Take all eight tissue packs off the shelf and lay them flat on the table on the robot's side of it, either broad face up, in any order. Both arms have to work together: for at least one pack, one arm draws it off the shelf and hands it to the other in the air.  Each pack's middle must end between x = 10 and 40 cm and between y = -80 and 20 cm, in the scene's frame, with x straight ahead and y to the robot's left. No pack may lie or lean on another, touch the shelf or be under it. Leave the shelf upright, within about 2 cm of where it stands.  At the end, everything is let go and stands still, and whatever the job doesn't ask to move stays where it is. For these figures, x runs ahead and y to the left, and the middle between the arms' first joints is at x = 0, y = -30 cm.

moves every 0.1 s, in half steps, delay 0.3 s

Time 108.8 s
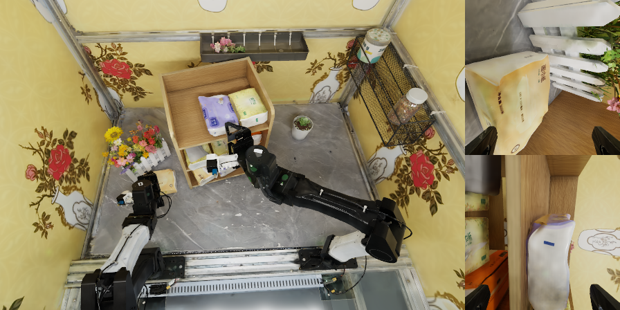C560 R496659368453515587490401512089 L422720353484559579488419558088

R475544529490494496495 L508390452502508502500
R481548511490494496490 L508380460510510504500
R484546505490496496490 L510374468516512505500
R488546491490496494491 L505368476520510507500
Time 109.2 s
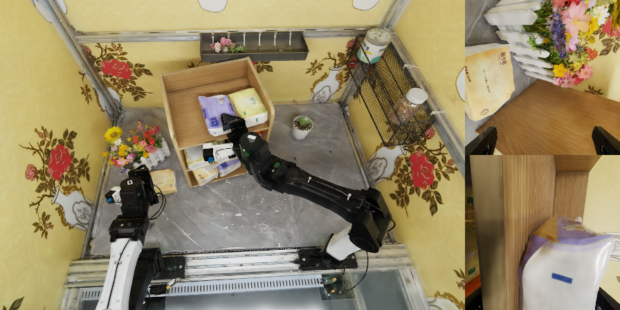C560 R492661377453518586489402514085 L423695348485551585489414550088

R493550480490498494500 L503364484522510507500
R498552464490498492500 L490352496526504507500
R504552450488498491500 L476342507530496507500
R507550438489498489500 L469350519530492509500
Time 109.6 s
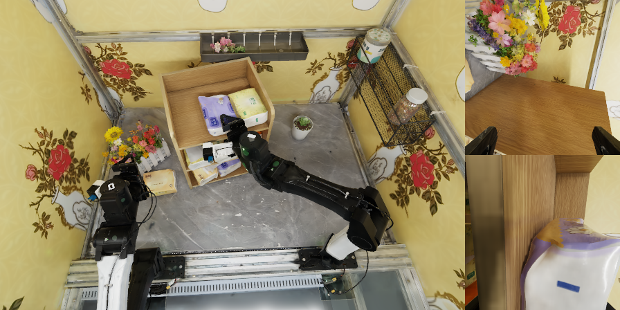C560 R492661378452517586490401514074 L423671344485536592492407536088

R507552436489498487500 L467358526532490510500
R509552440489500487500 L475394523526494507500
R511552442489502487500 L479424519520496507500
R510546454491502488500 L489464513508500504500
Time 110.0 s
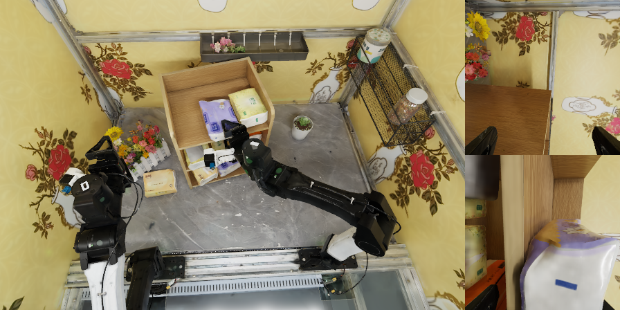C560 R493661373450515585492401513073 L418641343479516597496401515088

R508540464491502488500 L499486514
R505528480494502490495 L503500514
R503516488498502494495 L505508514496506500500
R502506494504502496490 L505510514496506500500
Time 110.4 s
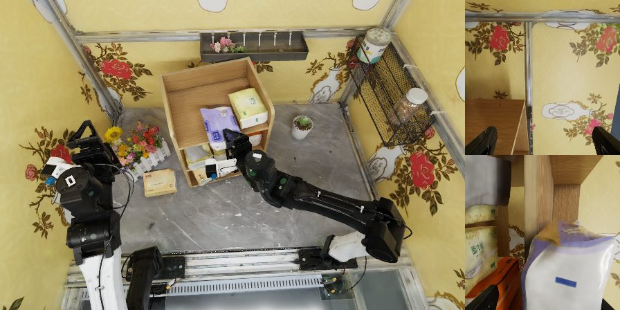C560 R494661364449515585492401513073 L414625344473502596499400501088

R500494496508502498490 L505510514496504500500
R500484498510502500490 L503508512
R500478498512502503490 L502506508
R500478496510500502490 L502502502
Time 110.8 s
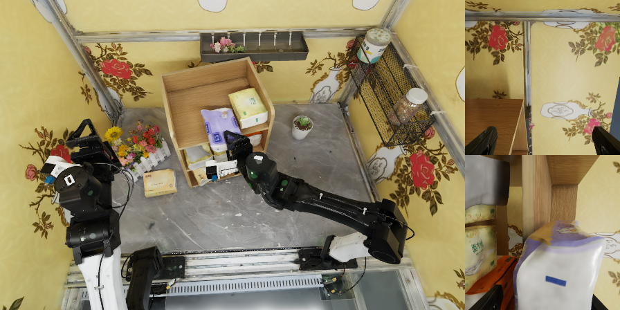C560 R494660363450514585493401512065 L414625344474501596499400501088

R500478494508500502490 L504500500
R500484492504500500490
R500488492504502500490
R498490492502502502490
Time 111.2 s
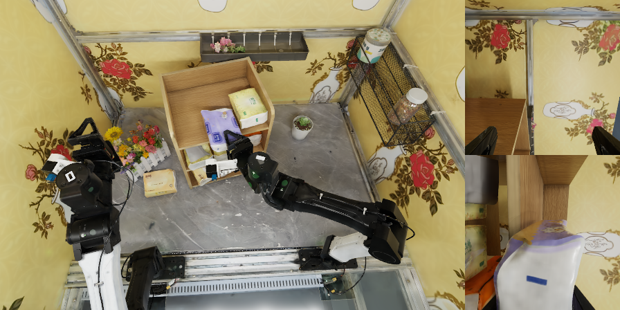C560 R495657363450509586494400506048 L414626346475503597499400503088

R498490492502500502490
R498490494502500502490
R500490494502500502490
R500490494502500502490
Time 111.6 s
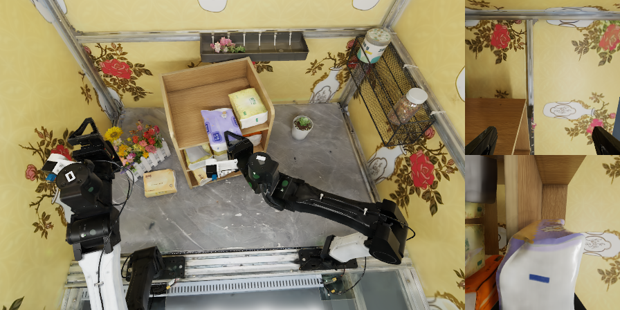C560 R495657363450508586493400505039 L414626346475503597499400503088

R500490494502500502495
R500490496502500502495
R500494498502500502495
R500496500500502502505
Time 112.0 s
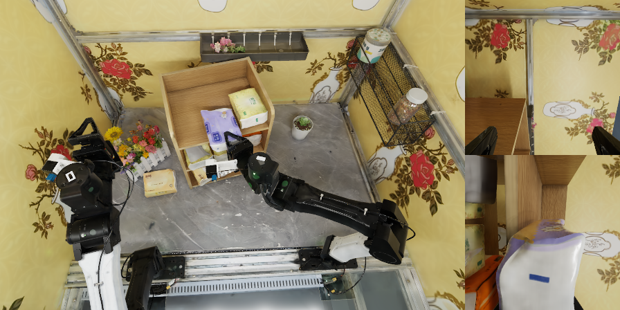C560 R495657362450508586493400505035 L414626346475503597499400503088

hold
hold
hold
hold
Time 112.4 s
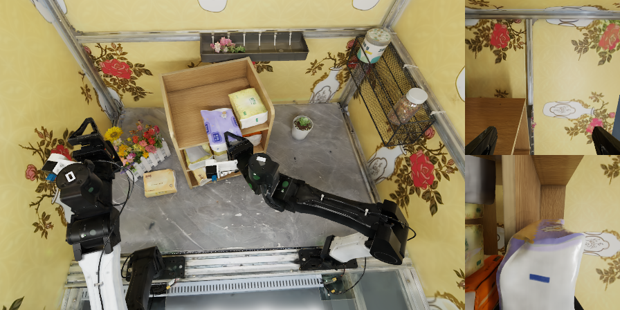C560 R495656362450508586493400505036 L414626346475503597499400503088

hold
R498496500
hold
R498496500
R498496500
R502494490
R505492478
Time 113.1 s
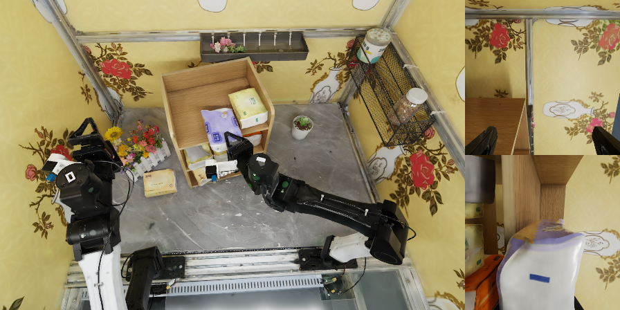C560 R495656362450508586494400505036 L414626346475503597499400503088

R517484447 L514502503500508500500
R528478419 L530502507500516500500
R543470404 L575502514500536500500
R549472406498502492500 L615504520500554500500
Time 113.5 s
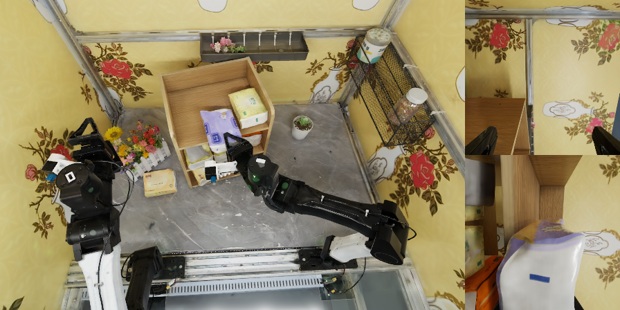C560 R494656361450507586494400505036 L414626346475503597499400503088

R552462420499496488500 L652504511500570500500
R551452430499488486500 L666506502500578500500
R547428438501474488500 L669508486498580500500
R543410440504462490500 L665510474498578502500
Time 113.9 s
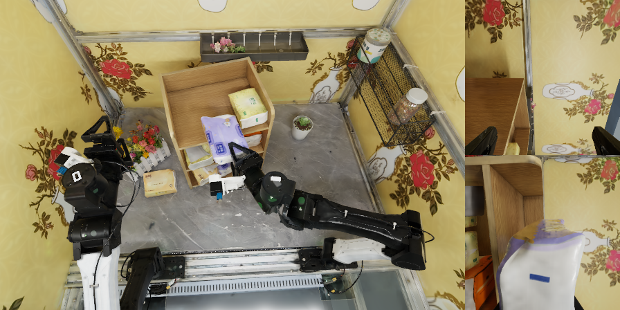C560 R498644345446501584501400502036 L424625348489502599499400502088

R526436453505462488500 L660510458498578502500
R506474464505468482500 L655510447498578502500
R487520481501478476500 L647514433496576502500
R476544493499486474500 L644514423496576502500
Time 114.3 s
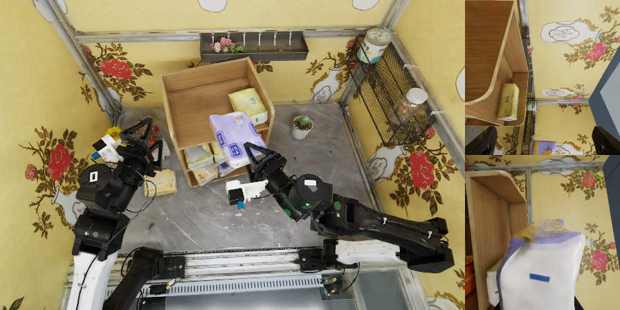C560 R508625333437496578506400500036 L454625345537501593500400501088

R478544499499492478500 L609514435496560502500
R484534501501494482500 L574512454496542502500
R486528501501496486500 L537512480498522502500
R488526503501496486500 L518510493498512502500
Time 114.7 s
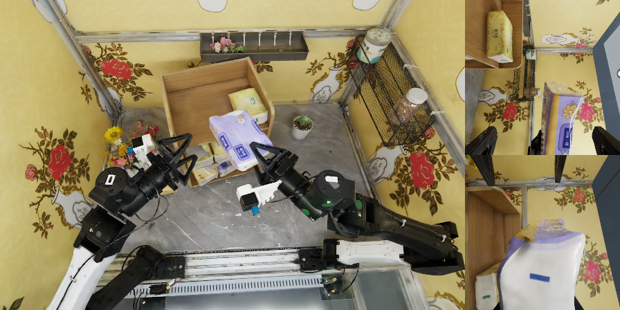C560 R509621329430497571504400499036 L478625332571501570501400501088

R490524502501498488500 L510510500498506502500
R492518502500498492500 L508512502
R496510500 L508512504
R498506500 L508512504
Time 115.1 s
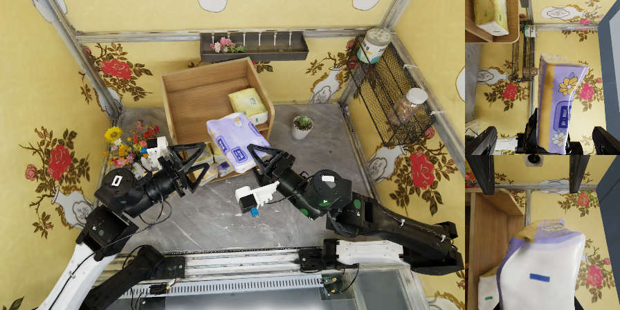C560 R508623329429499570500400499036 L484625328579501561501400501088

R500506502 L506510504
R500506502 L504508504
R500504502 L502504502
hold
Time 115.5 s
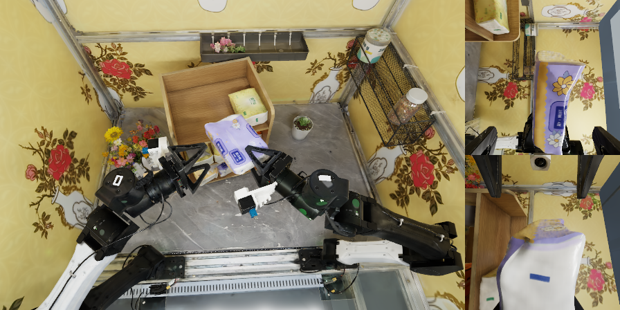C560 R508624329428501569498400499036 L485626328580502560501400501088

hold
hold
L508500506
L515500511
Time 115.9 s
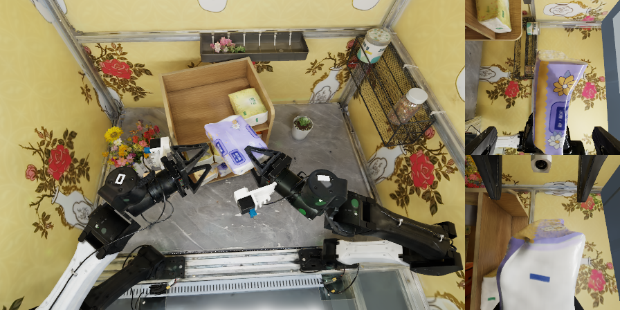C560 R508625329428502569497400499036 L485626328581503559502400502088

L535500528
L552498543
L556494551500496498495
L550486550502494496495
L530472536506492494490
R498492496 L517470521506494494490
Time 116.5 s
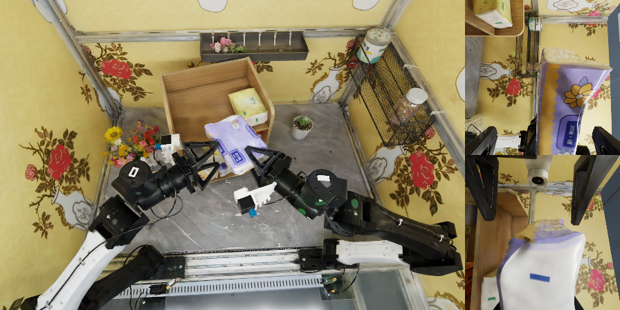C560 R508625329428502569497400499036 L493629332582506557504400504087

R498492496 L506472510506494494490
R500492496 L500476508504494496490
R500492498 L496480504502494496490
R500492498 L496482504502496498490
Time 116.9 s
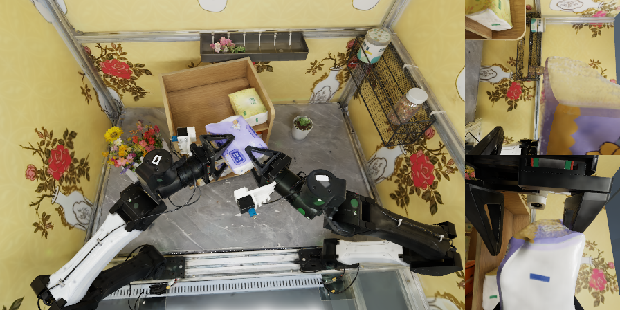C560 R508626330429503570496400499036 L500630338582506557504400504074

R500492498 L496486504500496498490
R500492498 L496488504500496500490
R502492500 L496494504498496500490
R502494500 L496500502498496500490
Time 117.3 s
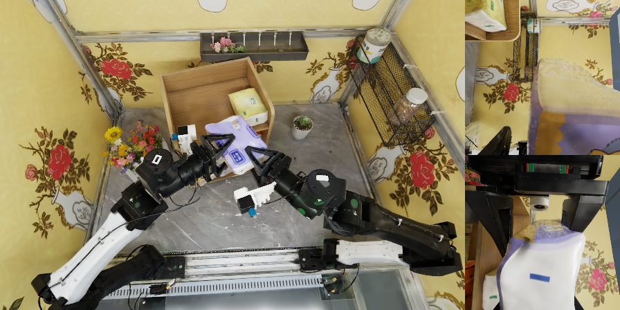C560 R508626330429503570496400499036 L500628339582503558503400502060

R502496500 L498504502498498502490
R502496500 L498508502496498502490
R502496500 L498510502496498502490
R502496500 L500514502496498504490
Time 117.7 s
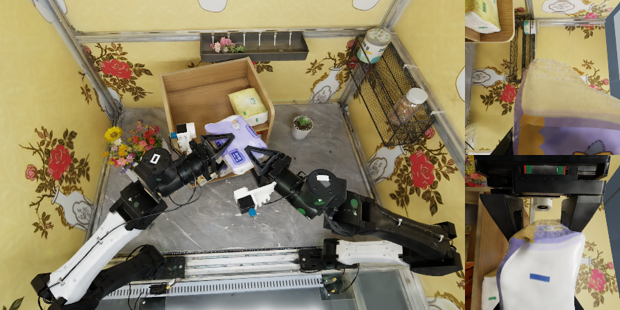C560 R508626330428502570497400499036 L500626339581502558501400501045

R502496502 L500512502496498502490
R502496500 L500510502496500502490
R502496500 L500510502496500502490
R502496500 L500510502496500502490
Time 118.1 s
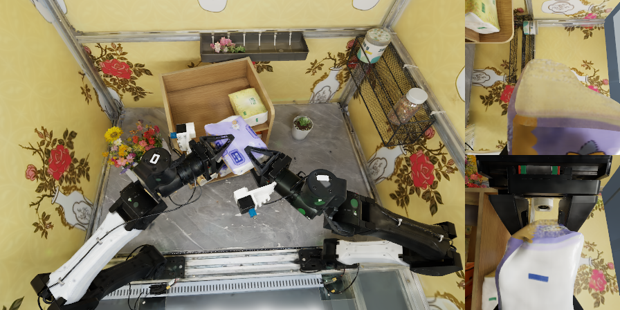C560 R507626330428502569497400499036 L500626339581502559501400501035

L500508500498500502495
R502496500 L500508502498500502495
L500510502498500502495
L500508500498500502505
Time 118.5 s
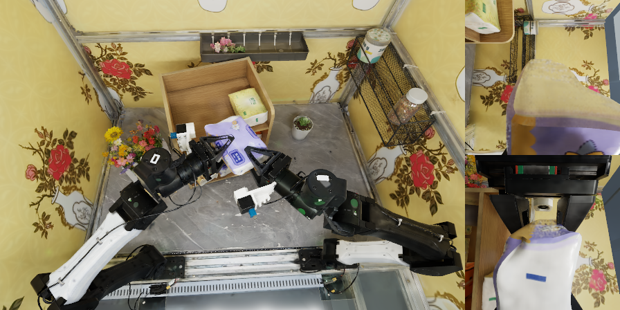C560 R507626330428502569497400500034 L500626339581502559502400501032

L502508500
L502508500
L500508500
L500508500
L500508500
L500508500
L502508500
L502508500
L502508500
L500508502
L500506502
L502506500
L502506500
L502506500
L502506500
L502504500
R502496500
R502496500
hold
R500496500500500500514
R502496498
R502496498500500500534
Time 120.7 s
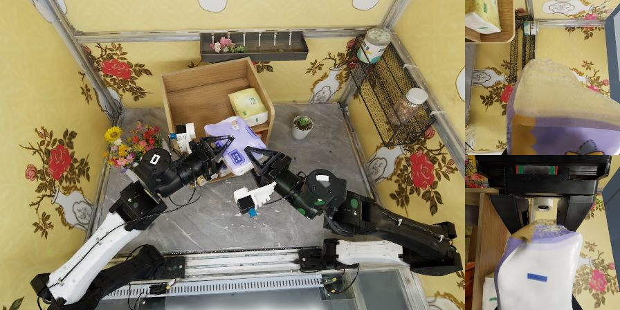C560 R507626330428502569497400500034 L500626339581502559501400501033

R502498498500502500525 L500494500
R510502492498502500527 L500488500
R517508485498502498514 L500480498506500496500
R537512474496504498505 L498478498508500494500
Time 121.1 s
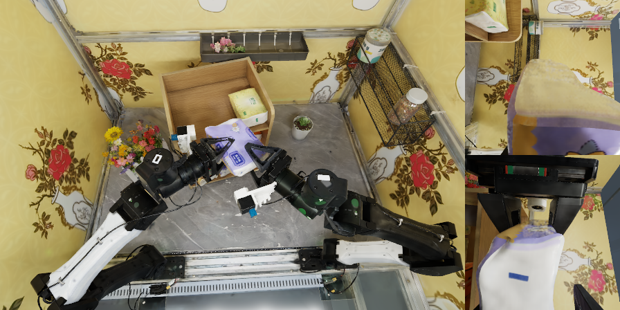C560 R508625329428501569497400499066 L500629339581506559504400505034

R554522467496506494500 L496476502508498494500
R554546511491522488495 L477480513506490496500
R543572560485536481490 L463486520504482498500
R530598622477554475490 L410486542502460500500
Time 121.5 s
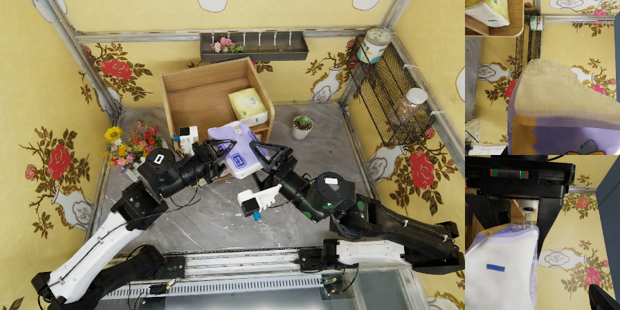C560 R510622326428499569500400498086 L501629337583505556503400504034

R528616658471564473490 L365482552502444502500
R524622665469558472490 L332470542504434500500
R511624653467546474490 L323446525512432495500
R495608608471526479490 L325440508516434493500
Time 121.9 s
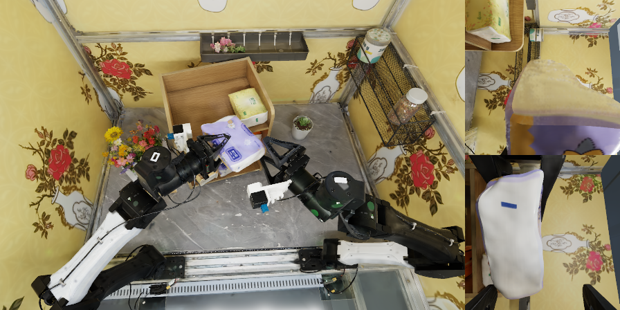C560 R519624335440502580499400501074 L494630343575507566504400506034

R483590567477510485490 L328444500516432493500
R481572527481500487490 L328464496512432495500
R481562511483496489490 L328484494508432496500
R484562507483498487490 L328506486506432498500
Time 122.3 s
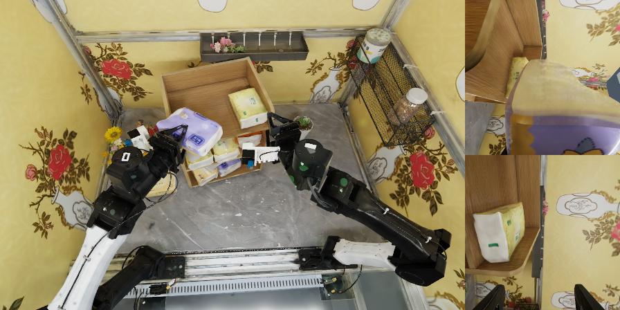C560 R523633358465512593495401511059 L465631351544512589505401511034

R486566507483498487490 L335520476502434498500
R486572509483498485490 L359540467500444498500
R486574509483498485490 L380548462502452498500
R488570507483498485490 L414574464500466498500
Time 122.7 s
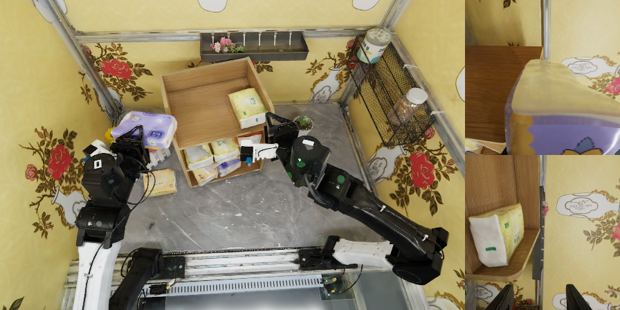C560 R523632359465511593496401511044 L435636352504516599501401516034

R492562504485498485490 L435590469498478498500
R496546500489500487490 L449596473498484498500
R500528498492500492490 L455594476500488500500
R502512498496500496490 L457586478504490500500
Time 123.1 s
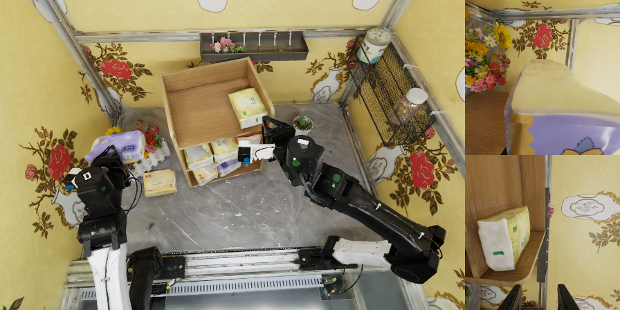C560 R521637360464516592494401515029 L412655346474529592493404528034

R502504500500500498490 L457584482504490502500
R500500500500500500492 L457582484506488502500
R500498500502500500494 L457582486506490504500
R500494500502500500495 L453582486506488504500
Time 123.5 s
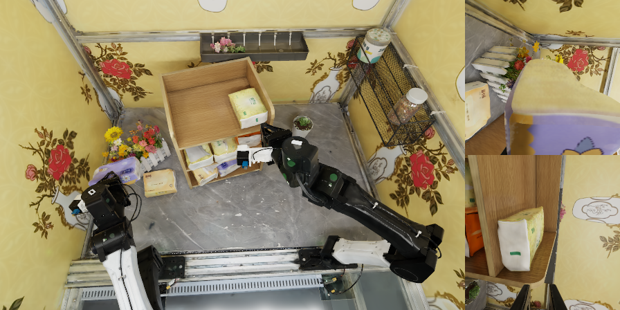C560 R521641360465521591490402519014 L403682338464544582483410541034

R500494500502500500495 L449582485506488504500
R500494500 L449582487508488504500
R500494500 L446586491508488504500
R500494500 L452568508511494511500
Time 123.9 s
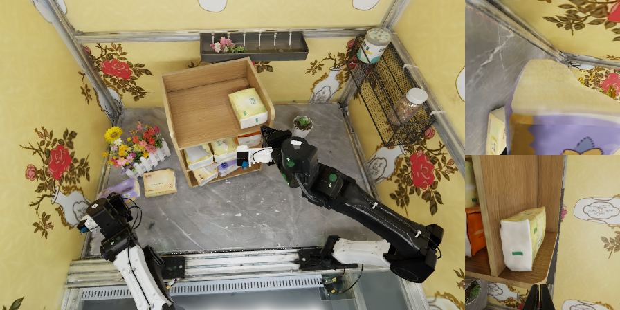C560 R521642360465522591490402519001 L396709331459557571471418549034

R500494500 L457540524517498517500
R500494500502500500505 L456496544523504523508
R500494500 L468502534517502515500
R500494500 L479498527510500506526
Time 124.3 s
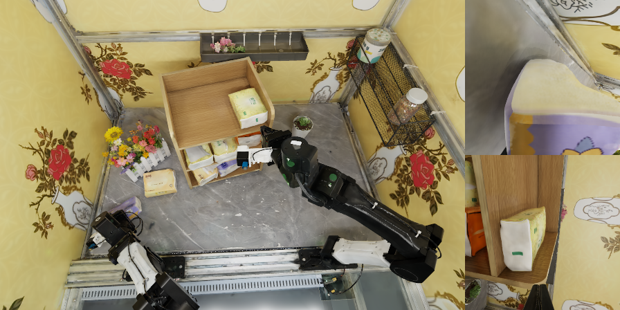C560 R521642360465522591489402519000 L392732323459568560458427554034

R500494500 L487496521502500498525
R500494500 L493492518498500494536
R500494500 L483472525500500498522
R500496500 L483472525502500498519
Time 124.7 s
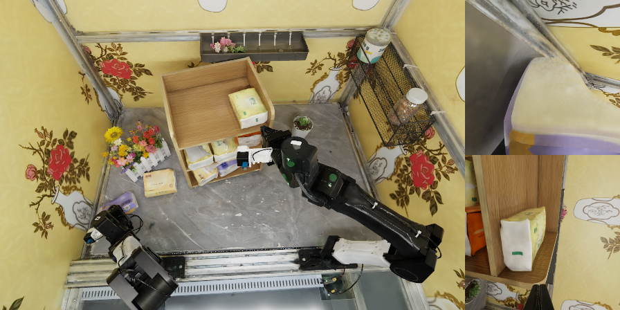C560 R521642360465522591489402519000 L386734329455561565466421550046

R500496500 L489480519500498498508
L491482516
L493484512
L493484512
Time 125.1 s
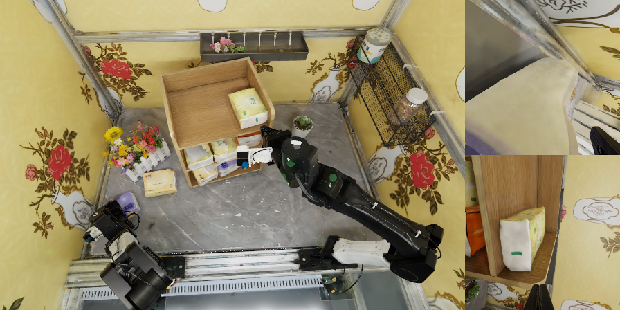C560 R521642360465521591489402519000 L386736329458566562462425554084

L493484512506498498500
L493484512506500500500
L493484512506500500500
L495484512506500502500
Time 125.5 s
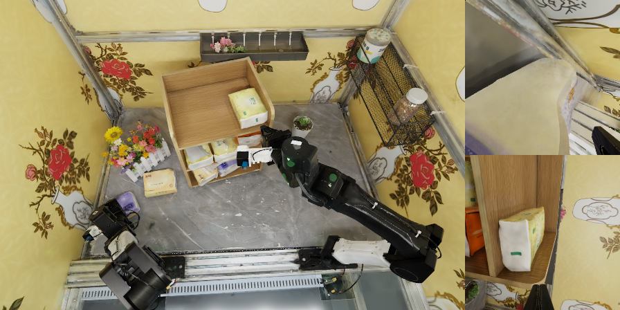C560 R521642360465521591489402519000 L385736329458567561462426555088

L493484512506502504500
L494484510506502504500
L494486508506500504500
L494488506504500504500
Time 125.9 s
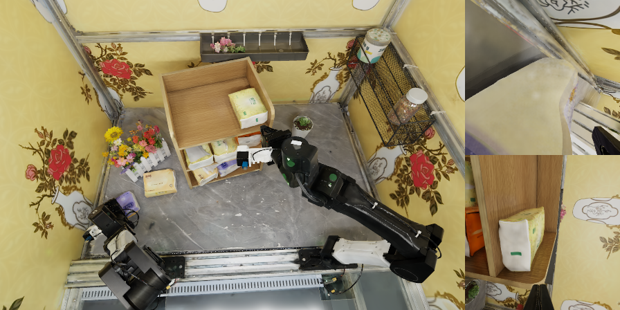C560 R521642360465521591489402519000 L386736330458568560460427555088

L494490504
L494490504
L496492504
L498494502
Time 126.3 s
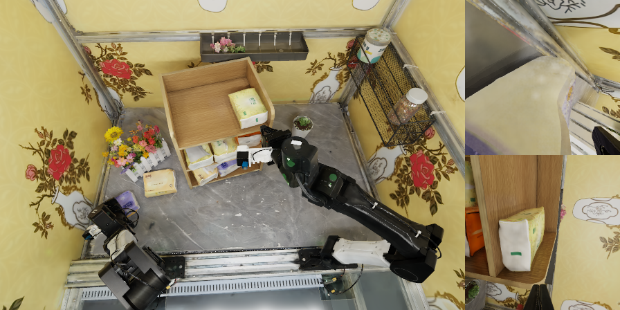C560 R521642360465521591489402519000 L385735330458567561460426554088

hold
hold
hold
hold
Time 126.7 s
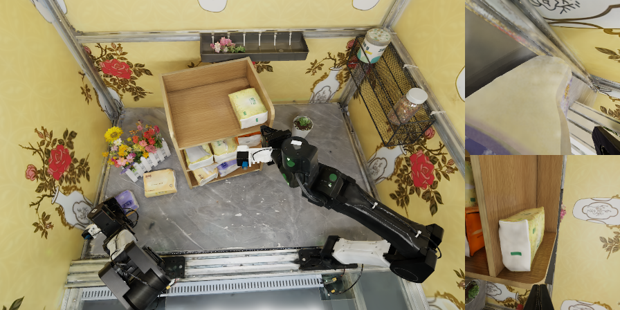C560 R521642360465521591489402519000 L385734331457566562461425554088

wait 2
R495498512 L504502496
R491500522498500500500 L508504490496500498500
R479500551496500500500 L517506479490502494500
R466506572494498498500 L526514465483502487500
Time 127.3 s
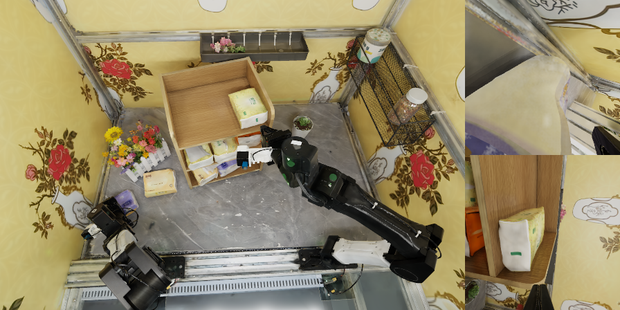C560 R521641360465521591489402518000 L385733331457566562462425553088

R460512586492496496500 L534502456479502485500
R458516586492494496500 L538490450479500483500
R460514580494494496500 L540456450481500485500
R462514576494494498500 L542436450483502485500
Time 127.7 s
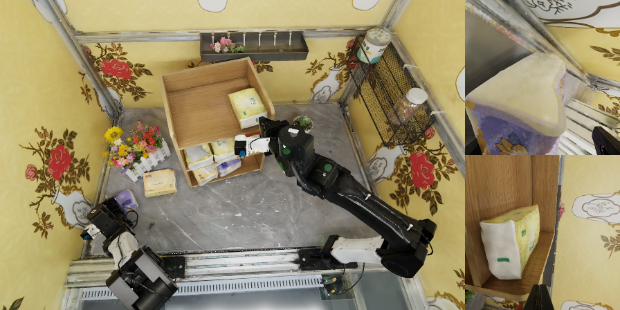C560 R519640369467522592490402520000 L386731329457566562462425554088

R469522563492494496500 L546416466491504488500
R476532549492494496500 L553410479494508490500
R483554527488496493500 L558406499502512494500
R487572513484496491500 L559394515510514500500
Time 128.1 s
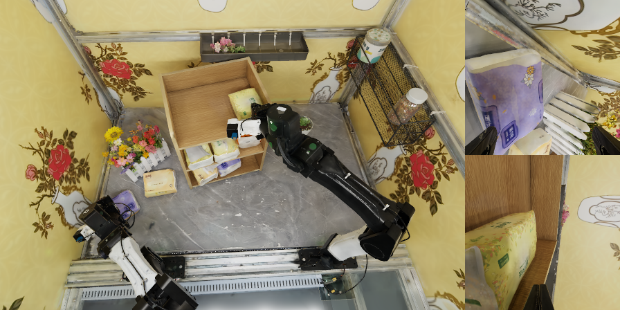C560 R515641381467525591489403523000 L387719326456566561463425554088

R490582506482496491500 L557380525518512503500
R492596502480498491500 L549364528524510507500
R498592492480500491500 L539364526526506507500
R501576482484500493500 L531370526526502507500
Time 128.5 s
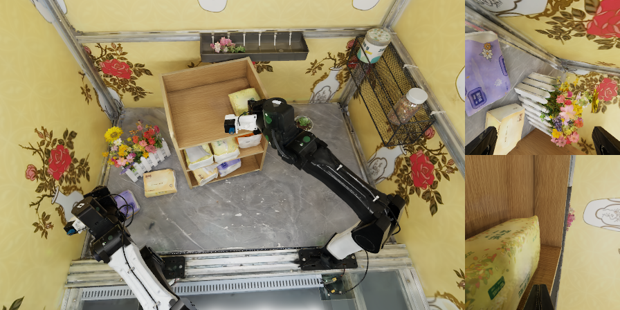C560 R512645387465528590488404525000 L395692328457556571474417549088

R510570462484500493500 L519414519518498501500
R519570447485500489500 L505450514510496498500
R519570435483500487500 L492490508500492496500
R517570433483500487500 L488504503498492496500
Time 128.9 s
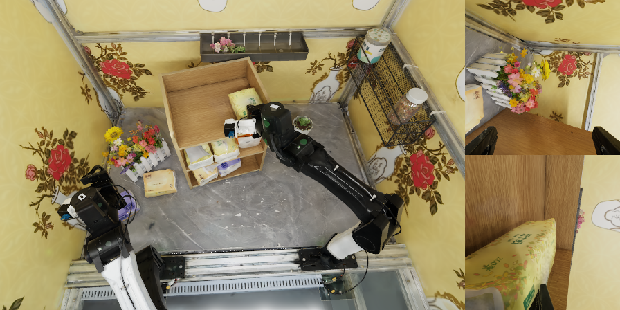C560 R512649386465529589488404527000 L404666334461538584486407535088

R515560443485502487500 L490508504496492496500
R516552451487502487500 L492510504496494496500
R514524465492504490500 L492510504496496496500
R511498477498504492500 L492510504496496496500
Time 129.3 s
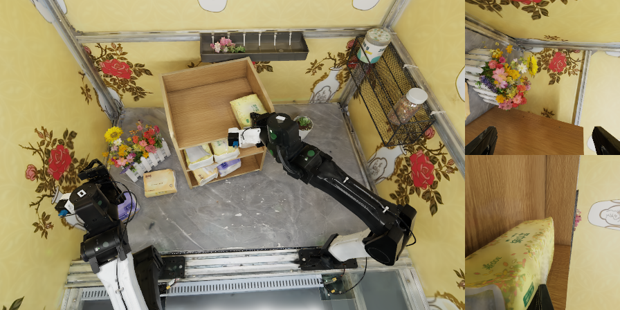C560 R514649379463528589490404526000 L405661335460535585486406532088

R513478473504504494500 L494510504
R516458467508504498500 L496506502
R523460441512502501514
R532468423512502501507
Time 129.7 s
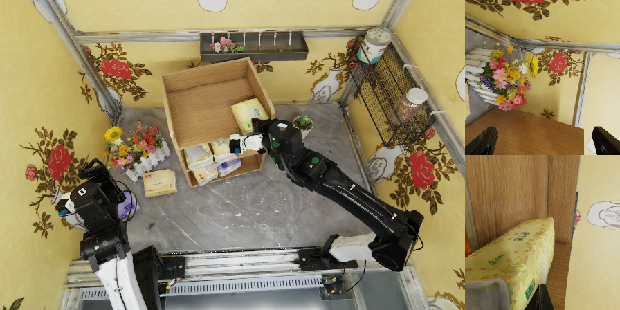C560 R515649373463528589489404526000 L404662335460536584484407532088

R534508424514504501529
R533546440516506501523
R526580465520508501540
R517584483524508505540
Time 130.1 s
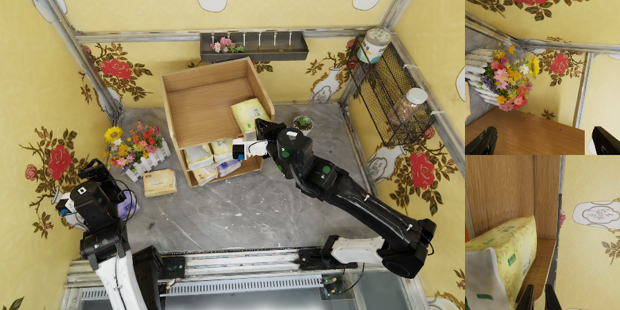C560 R517641365462521590492402520009 L404662335460536584484407532088

R510554490524506507540
R508522494523504511525
R504490496517504513512
R504484496513504511500
